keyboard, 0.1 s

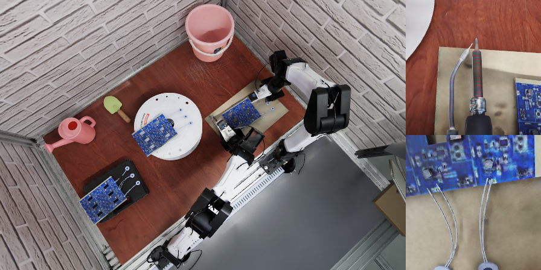R 302 866 383, -8 100 -4, -42 0 91, 35. L 98 865 217, -38 64 67, 78 -17 61, 28. Camera 918, 0 98 22, 100 0 0

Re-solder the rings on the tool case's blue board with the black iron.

R> x1 L> a4 r13 s3 x28
